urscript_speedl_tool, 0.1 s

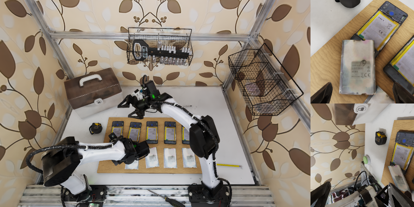R -151 672 471, -90 44 -6, 44 90 -2, 91. L -180 832 327, -38 78 50, 76 -5 65, 90. Camera 894, 1 79 61, 100 -1 0

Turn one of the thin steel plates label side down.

speedl(in_tool([0.000, 0.000, 0.000, 0.00, 0.00, 0.00]), a=5) # right
rq_move(2) # right
speedl(in_tool([-0.026, -0.009, 0.040, 0.02, 0.05, 0.06]), a=5) # left
rq_move(4) # left
